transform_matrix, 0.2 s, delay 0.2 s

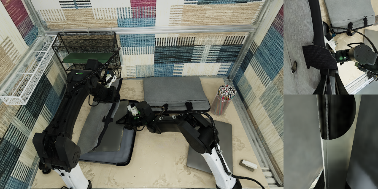R 353 178 69, 12 92 -37, -5 -36 -93, 16. L 367 172 253, 25 -43 -87, -27 -89 36, 15. Camera -124 40 876, 64 1 -77, -1 -100 -3
right matrix: 0.991 -0.047 0.123 0.353 -0.131 -0.363 0.922 0.178 0.001 -0.931 -0.366 0.069; gripper: 0.016
left matrix: 0.927 -0.274 0.255 0.367 -0.145 -0.891 -0.429 0.172 0.345 0.361 -0.867 0.253; gripper: 0.015

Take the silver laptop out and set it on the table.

right matrix: 0.994 -0.048 0.095 0.336 -0.106 -0.358 0.928 0.120 -0.011 -0.932 -0.361 0.111; gripper: 0.000
left matrix: 0.936 -0.242 0.257 0.373 -0.140 -0.923 -0.357 0.187 0.324 0.298 -0.898 0.241; gripper: 0.000
